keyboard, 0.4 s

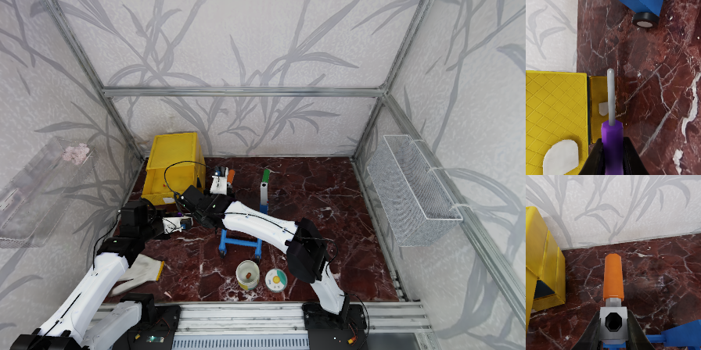R -123 660 482, 15 43 89, 99 0 -16, 22. L -309 736 411, 28 62 73, 11 74 -67, 16. Camera 903, 1 77 64, 100 -1 0

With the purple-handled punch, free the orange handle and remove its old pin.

R> x6 L> d39 f28 w11 i8 e2 l2 x16
